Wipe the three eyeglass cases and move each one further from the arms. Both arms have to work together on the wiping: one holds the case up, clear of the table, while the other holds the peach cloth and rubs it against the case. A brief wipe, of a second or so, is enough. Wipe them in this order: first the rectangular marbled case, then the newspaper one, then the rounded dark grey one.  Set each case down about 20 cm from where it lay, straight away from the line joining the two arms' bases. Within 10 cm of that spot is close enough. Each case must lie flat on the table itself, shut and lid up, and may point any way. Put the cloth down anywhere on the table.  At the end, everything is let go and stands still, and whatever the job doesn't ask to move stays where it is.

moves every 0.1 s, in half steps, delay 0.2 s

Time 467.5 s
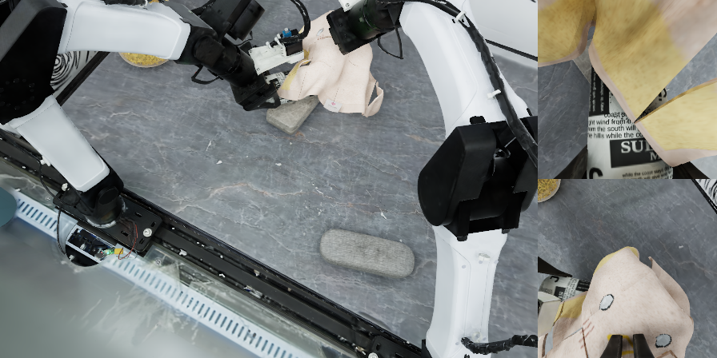C565 R533631384470582549585500552009 L505659371554583517530500405060

R501470497506500503491 L465498574499484498490
R501468497506500503491 L460508577498484501490
R501468497508498502491 L461522567493488504490
R501470497508498502491 L462528564491488505490
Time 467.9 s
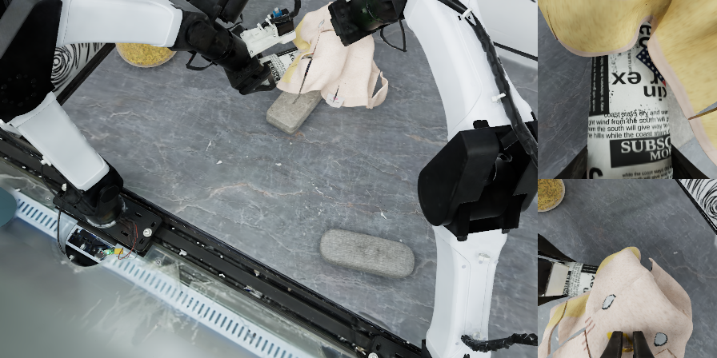C565 R533629385470581550585500552009 L500655385554580526541503409060

R501470497508498502491 L464536563491488505490
R500472500508498502491 L462542560491488505490
R500480504505498502491 L474542532490494503490
R499492507 L481552524492496502490
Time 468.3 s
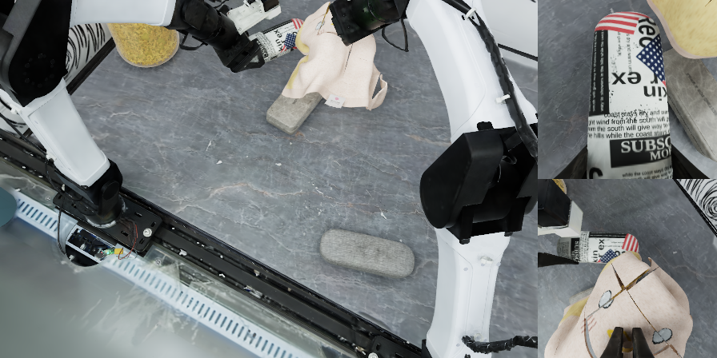C565 R533627384470581551585499552009 L494657396550581531549503413060

R499500507 L488556520494496501490
R498502505 L491560521496496500490
R500506504 L490552515494496501490
R500506504 L494550506
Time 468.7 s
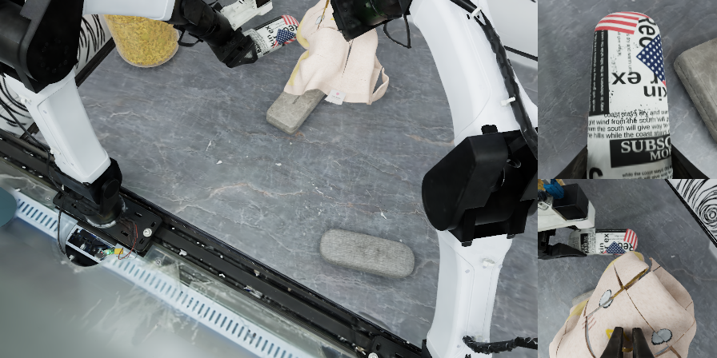C565 R532625384469580552585499552009 L492662401549582532552502415060

R500508504 L495550498494498501490
R499510503 L495556496494498501490
R501514502 L492558490492496502490
R501516502 L489562488490496503490
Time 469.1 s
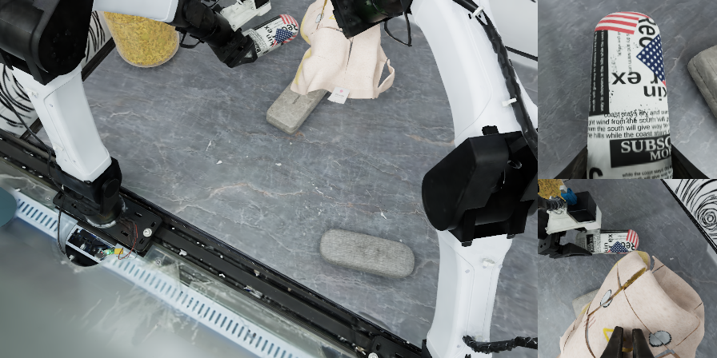C565 R532623384469579553585498553009 L492664403549580534553503415060

R501518502 L488558486490496503490
R500518500 L488558486490498503490
R500512500 L487558484490498503490
R501506497 L487556484489498506490
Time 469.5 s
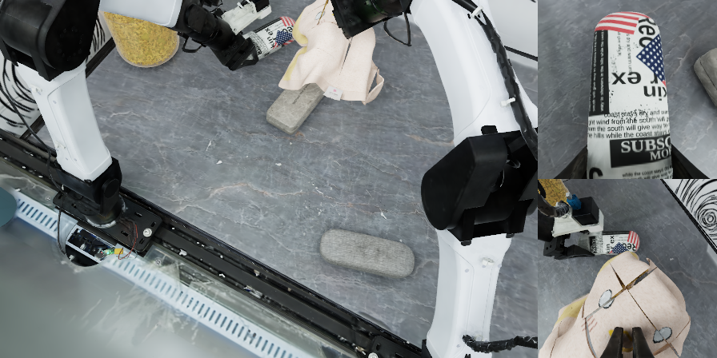C565 R532625384469579552585499553009 L492667404550580534554503416060

L486552483489498506490
L486546483489498506490
L486542483491498505490
L485544481489498506490
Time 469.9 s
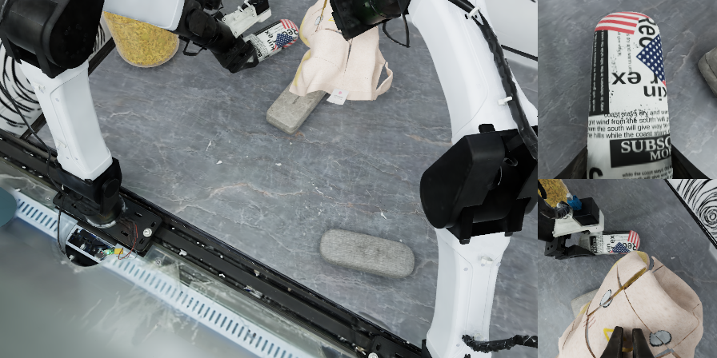C565 R532625385469579552585499553009 L492668404550580535554503416060

L485544481489498506490
L488538482489498506490
L490524490493498504490
L496508497
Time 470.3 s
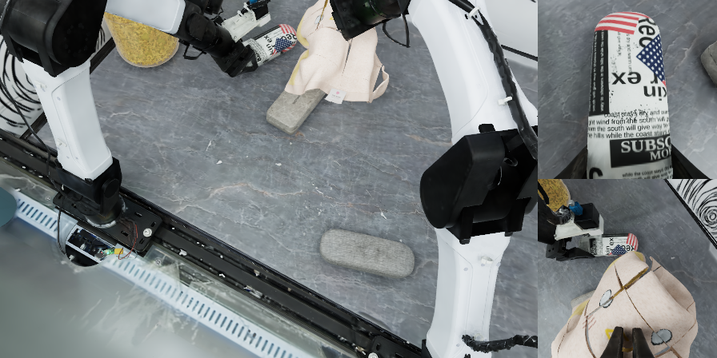C565 R532625385469579552585499553009 L491673402548582532554501416060

hold
hold
R500496500
R500496500
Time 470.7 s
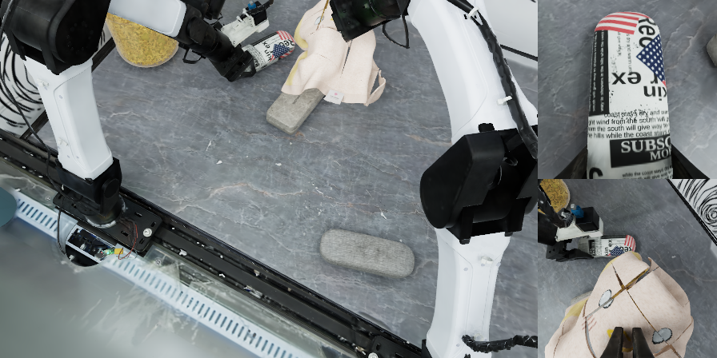C565 R532626384469580551585499553009 L491674402547582531555500416060

R500496500
R500496500 L500500500500500500522
R500496500 L500500500500500500522
R500496500 L500500500500500500519
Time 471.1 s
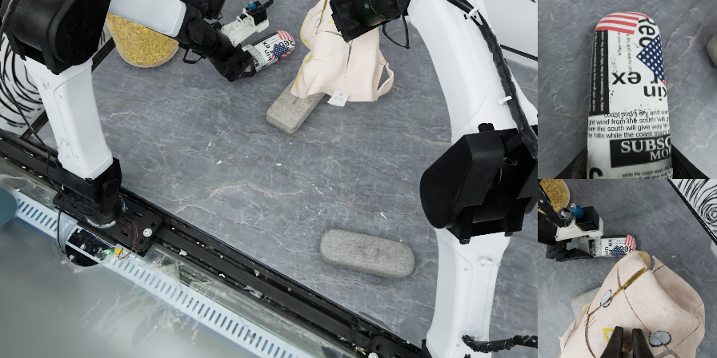C565 R532626384469580551585499553009 L491674402547582531555500416062

R500496500
R500496500
R500496500
R516496480500510500491 L499472498
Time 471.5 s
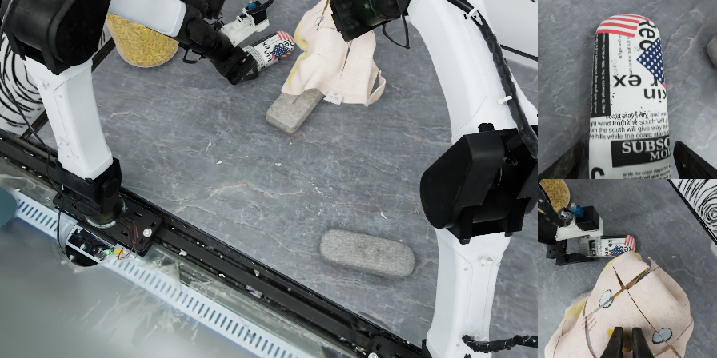C565 R532626384469580551585499553009 L491673402547582532555500416080

R530496459500518500491 L499444498
R543488445503524501491 L504422486500504500500
R546460452513528499491 L513402477503510496500
R550446463521530500491 L519414451504516495500
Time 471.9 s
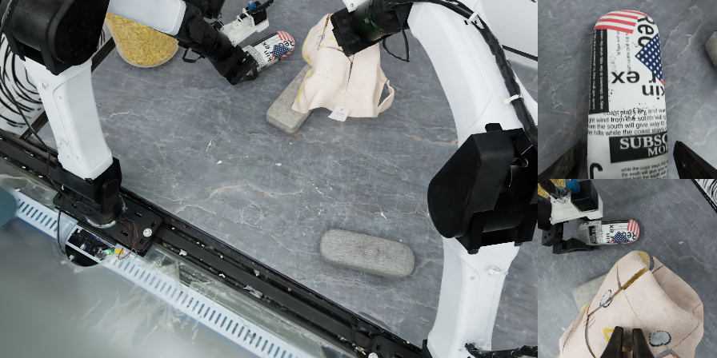C565 R535632375472585545587503549009 L490671401547583530555500416081

R557454466519532501491 L524438427501520497500
R559466465514534501491 L530464406499524498500
R557476462512534500491 L531484394495526498500
R555480458511534499491 L526492394495526498500
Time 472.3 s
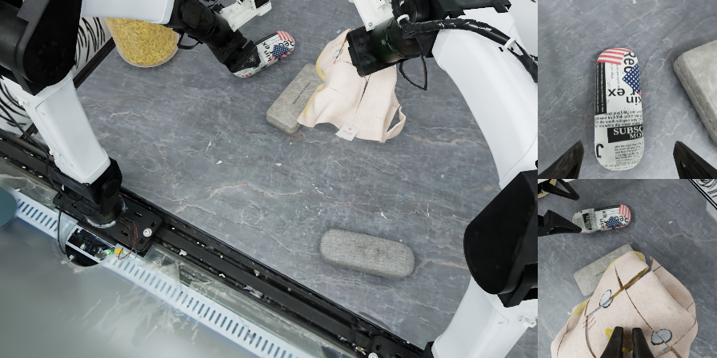C565 R543628364479583552593501537009 L494659393551580530549502413081

R554478457511534499491 L527490400496524497500
R557476457511534499491 L527488403498524496500
R558476457511534499491 L527486403500524496500
R559480454509534500491 L528488405500522496500
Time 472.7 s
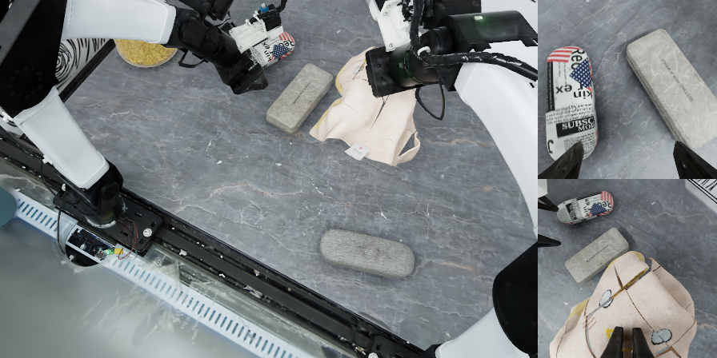C565 R549627354486583554597501524009 L499658379554581523538501407081

R558484452508534498491 L528488405499520494500
R558484452508534498491 L528486409499520494500
R558486452506534499491 L528484414501518493500
R557486450506534499491 L527484417503518494500
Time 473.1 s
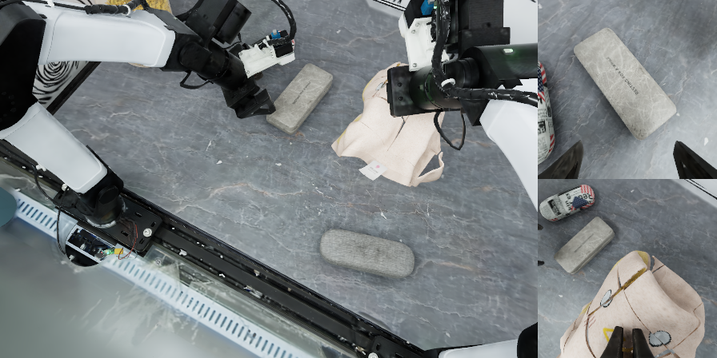C565 R556627345493583556599500511009 L503658366557580516528500404081

R558490448505534497491 L527486417503518494500
R558494443504534498491 L526486419503516494505
R559496440501534497491 L526486422503516494505
R559496438499534498491 L526486422503516494500
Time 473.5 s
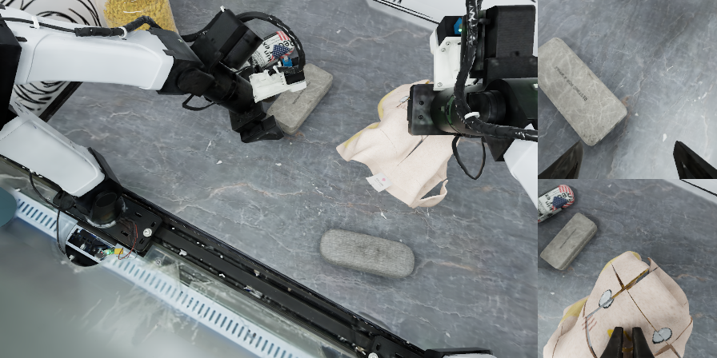C565 R563625336501582558600501497009 L508657352561579509516499401083

R558498436499534498491 L526486422503516494500
R557500434499534498491 L526486422503514494500
R556502432498534496491 L526486422502514492500
R556502432496532497491 L526484422502514492500
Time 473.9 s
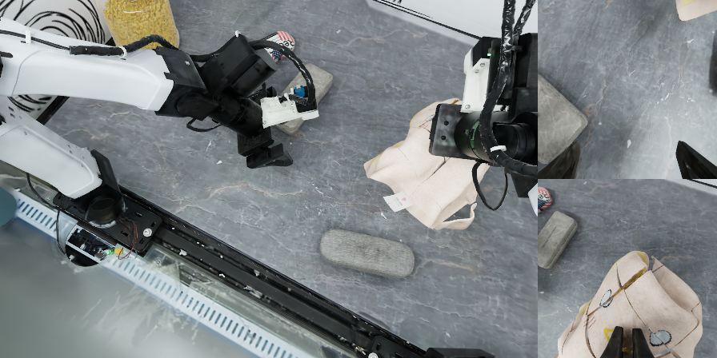C565 R571624326509581557598501483009 L512656338562578503505500400085

R556504432496532497491 L527484424502514492500
R558504431496532497491 L527484424502514492500
R555506431496532497491 L529482425502514492500
R555506431496532497491 L530482426501514493500
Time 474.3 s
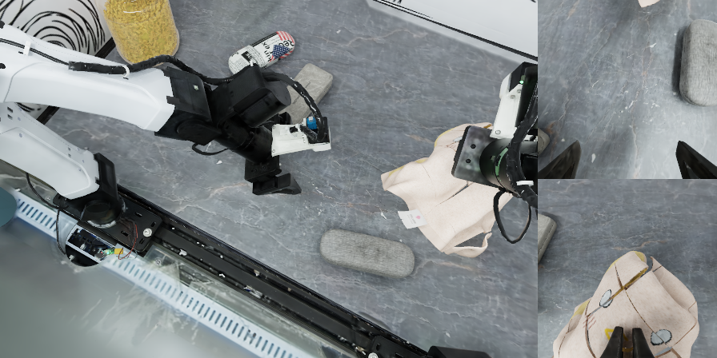C565 R579624316517582555595501469009 L516656324564577496494500400085

R554506432496532497491 L535482426501514493500
R550506434495530498491 L538480431500514491500
R543506442495526498491 L537476439500512488500
R537506450495522498491 L534474449500508488500
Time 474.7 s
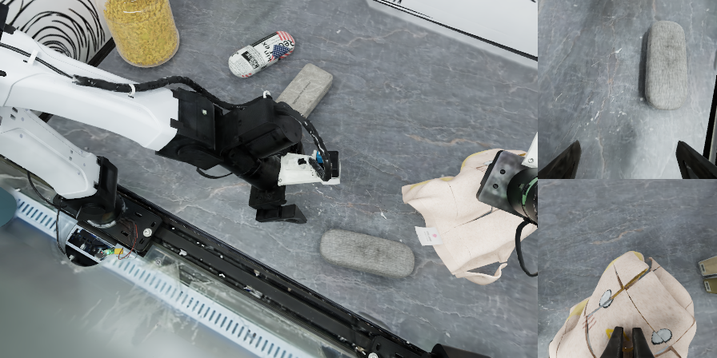C565 R587624306525582552589501455009 L519656311563577489484499401085

R524506469496514500491 L527476469501504490500
R520506473496512500491 L525476475501504490500
R517506477497510499491 L523476476502504492500
R517504477497508499491 L524478473501504493500
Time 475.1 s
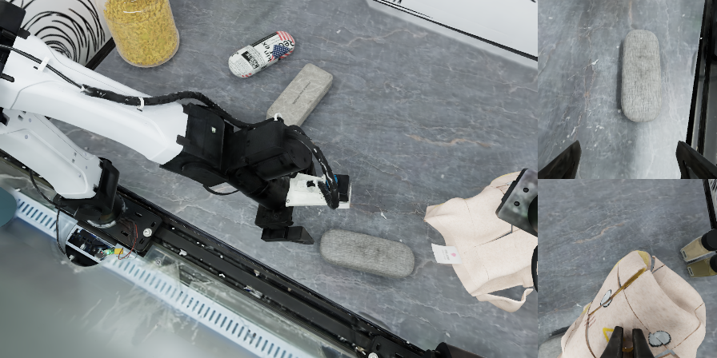C565 R591624300529582549585501447009 L522655305564576486480499402085

R515504478497508499491 L522478474501504493500
R513504482497506499491 L520480478501504493500
R511504483497506499491 L518482479501504493500
R511506483 L520480478501504493500
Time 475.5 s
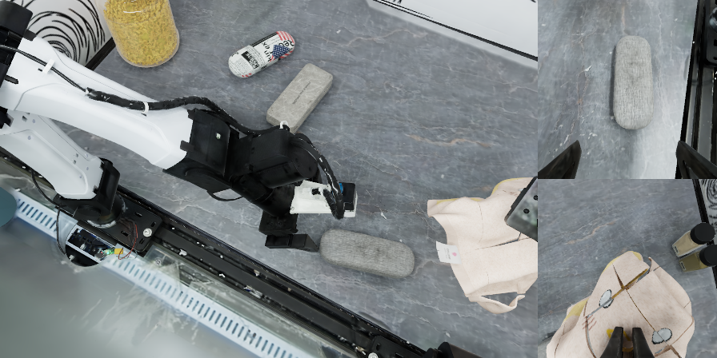C565 R593624296532582547582501442009 L523655301564576484477499403085

R512504484497506499491 L520480478500504491500
R509504488 L518480483500504491500
R505504493 L515480490501502493500
R504504495 L515480494501500493500
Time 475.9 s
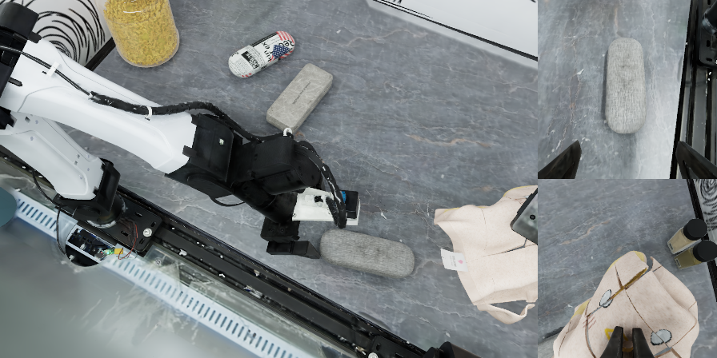C565 R595624294533583546580501440009 L524655299564575483475499403085

R504504498 L513482495501500493500
R504504498 L512482493501500493500
R504502498 L512482493502502495500
R504502498 L511484494
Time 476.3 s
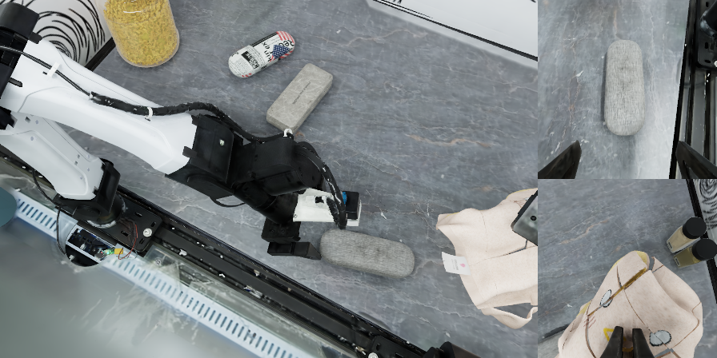C565 R595624294533583545580501440009 L524654298564575483475500403085

R504502498 L508488498
hold
hold
hold
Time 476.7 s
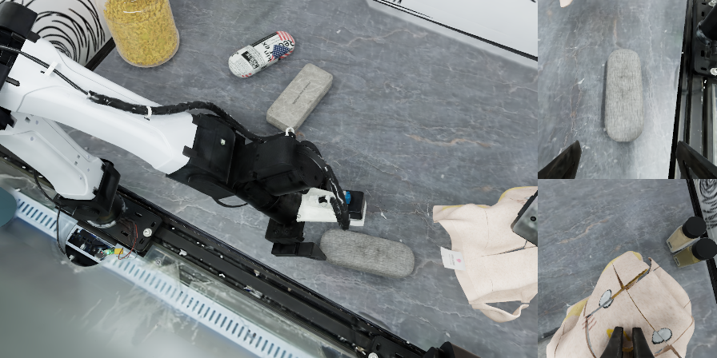C565 R595625294533583545580501440009 L526652298566573483475500403085

hold
hold
hold
hold
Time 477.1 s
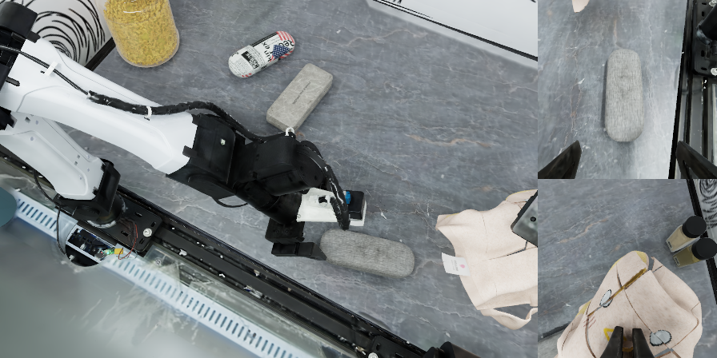C565 R595625294533583545580501440009 L526652298566573483475500403085

hold
hold
hold
hold
